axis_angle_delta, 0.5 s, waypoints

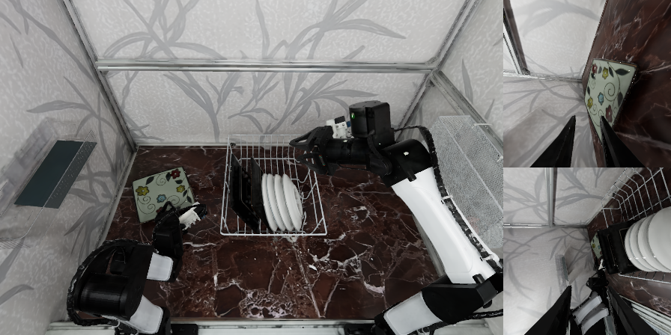R 345 -58 397, 49 73 -49, -21 -44 -87, 47. L 362 326 96, 93 26 -26, -18 -29 -94, 34. Camera -117 65 882, 64 -1 -77, 0 -100 1

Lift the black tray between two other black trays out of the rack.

right position: 0.0 0.0 0.0; gripper: 4.7
left position: -1.8 -2.4 1.0; rotation: -0.93 0.35 0.09 27.9; gripper: 3.4
